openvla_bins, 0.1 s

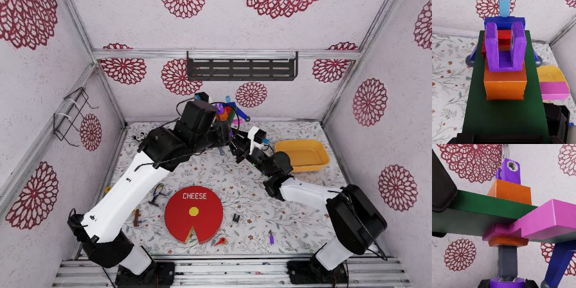R 48 -34 723, -75 -66 4, 60 -65 47, 25. L 8 -40 652, 40 -22 89, 90 -7 -43, 60. Camera 885, 0 -64 -77

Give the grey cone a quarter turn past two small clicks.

128 128 128 124 119 122 35 128 128 128 128 128 128 139
